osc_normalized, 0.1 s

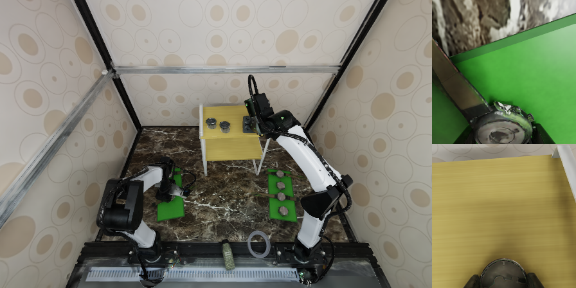R 433 -103 348, 74 2 -67, 2 -100 -1, 39. L 245 285 20, -1 1 -100, -99 15 1, 47. Camera -119 53 876, 64 0 -77, 0 -100 1

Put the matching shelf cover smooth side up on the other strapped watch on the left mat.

[0.001, 0.000, 0.004, 0.000, 0.000, 0.000, 0.25, 0.000, 0.000, 0.000, 0.000, 0.000, 0.000, -0.29]
